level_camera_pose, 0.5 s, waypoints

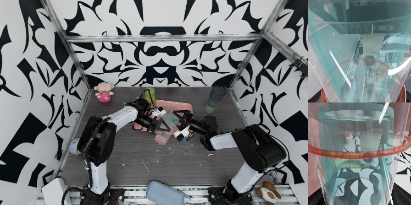R 116 641 410, -88 1 47, -5 -100 -7, 89. L 62 650 325, 89 28 -36, 22 -95 -21, 80. Camera 802, 0 78 62, 100 0 0
R529660352412501547495400493089 L515662331589528464522405479080

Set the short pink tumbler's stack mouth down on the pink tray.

R528661354412501548496400496090 L515662331589528464522405479039
